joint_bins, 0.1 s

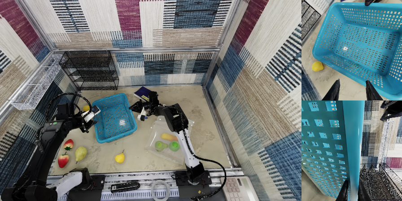R joints 24 142 92 38 -74 -101, 438 64 101, -14 99 -6, 1 6 100, 15. L joints 3 63 59 -49 17 52, 295 267 208, 57 -27 -77, -72 -62 -32, 41. Camera -110 -75 883, 62 -1 -79, -4 -100 -2

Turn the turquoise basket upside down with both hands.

128 128 128 129 128 128 23 128 128 128 128 128 128 110
